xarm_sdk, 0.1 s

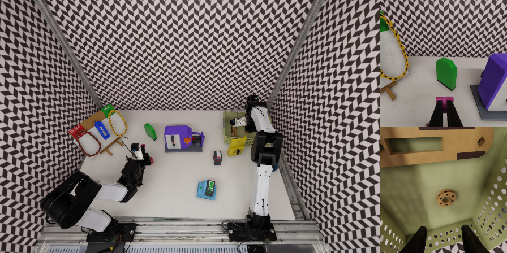R 529 -406 74, 22 -25 -94, 96 -12 26, 46. L 352 203 142, 99 4 -11, 4 -100 0, 4. Camera -111 -40 878, 63 0 -78, -1 -100 0
right.set_servo_cartesian([528.9, -405.7, 73.7, 164.5, 12.2, 79.3])
right.set_gripper_position(419)
left.set_servo_cartesian([351.9, 202.9, 141.8, 178.7, -83.6, 3.8])
left.set_gripper_position(37)

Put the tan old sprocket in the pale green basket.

right.set_servo_cartesian([529.3, -406.6, 69.2, 165.0, 12.2, 79.3])
right.set_gripper_position(412)
left.set_servo_cartesian([351.8, 203.0, 141.6, 178.6, -83.6, 3.9])
left.set_gripper_position(0)
